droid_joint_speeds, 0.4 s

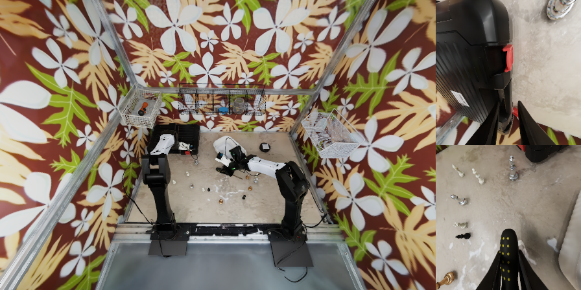R joints 35 112 74 -19 -24 -18, 339 31 70, 15 62 -77, 89 -43 -18, 27. L joints 2 120 101 -52 -4 94, 481 337 98, 32 9 -94, -95 3 -32, 31. Camera -116 66 895, 63 -1 -78, 0 -100 1

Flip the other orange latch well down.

[0.05, 0.32, 0.52, -0.48, -0.20, -0.46, 1.00, -0.11, -0.15, -0.29, 0.24, 0.02, -0.12, 0.68]
